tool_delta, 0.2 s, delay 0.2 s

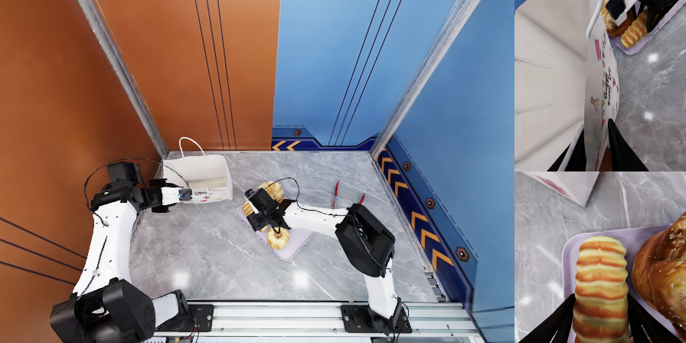R -4 763 394, -32 86 40, 79 0 62, 66. L -266 567 387, 41 67 62, 7 65 -75, 22. Camera 793, 0 76 64, 100 0 0

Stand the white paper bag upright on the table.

R495501502500499500491 L508573487495502499478
